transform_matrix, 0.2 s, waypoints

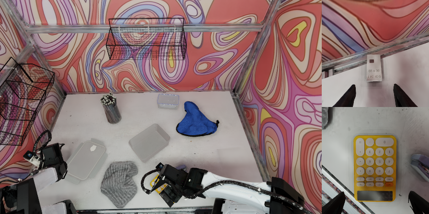R 112 -113 66, 21 24 -95, 72 -69 -1, 91. L 222 488 59, 27 75 -60, 94 -34 0, 53. Camera -120 -67 905, 63 0 -77, -2 -100 -1
right matrix: 0.660 0.720 0.214 0.112 0.679 -0.694 0.240 -0.113 0.322 -0.013 -0.947 0.066; gripper: 0.091
left matrix: 0.207 0.940 0.273 0.222 0.562 -0.342 0.753 0.488 0.801 -0.003 -0.598 0.059; gripper: 0.053

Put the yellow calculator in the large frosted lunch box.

right matrix: 0.654 0.726 0.212 0.113 0.680 -0.687 0.258 -0.110 0.333 -0.025 -0.943 0.065
left matrix: 0.215 0.936 0.278 0.222 0.565 -0.351 0.746 0.488 0.796 -0.003 -0.605 0.059; gripper: 0.054
